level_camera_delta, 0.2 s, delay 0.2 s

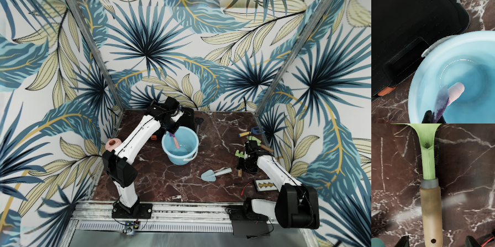R 370 828 314, 6 99 13, 94 -1 -34, 52. L -57 638 477, 16 90 40, 80 12 -59, 4. Camera 886, 2 78 62, 100 -3 0

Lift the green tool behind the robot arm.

R503546508502495500501 L499556505499503503496
